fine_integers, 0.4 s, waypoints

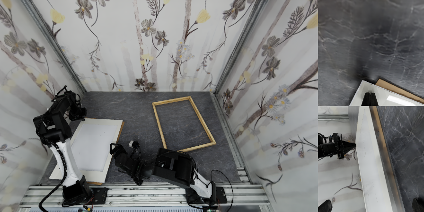R 220 191 52, 66 68 -33, -23 -24 -94, 93. L 461 486 19, 9 3 -100, 36 -93 1, 0. Camera -60 -60 803, 64 -1 -77, -1 -100 1
22043,19080,5159,-18020,7270,-5173,9316,46120,48640,1859,-30734,-5668,-1531,0

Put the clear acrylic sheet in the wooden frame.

22764,19919,4838,-17914,7089,-5193,9320,45732,48568,1527,-30758,-5749,-1152,0
